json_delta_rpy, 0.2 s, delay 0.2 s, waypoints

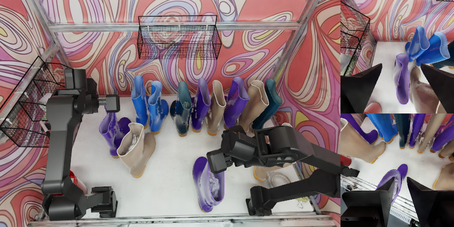R 97 -134 292, 46 30 -84, 36 -92 -14, 27. L 287 312 348, 71 1 -71, 2 -100 0, 86. Camera -208 43 874, 64 0 -77, -1 -100 -1

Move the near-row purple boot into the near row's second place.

{"right": {"position": {"x": 4.0, "y": 4.0, "z": -28.0}, "rotation": {"roll": -4.6, "pitch": 5.1, "yaw": -1.0}, "grip": 0.32}, "left": {"position": {"x": -0.1, "y": -0.8, "z": 0.2}, "rotation": {"roll": 0.4, "pitch": -0.1, "yaw": 0.0}}}
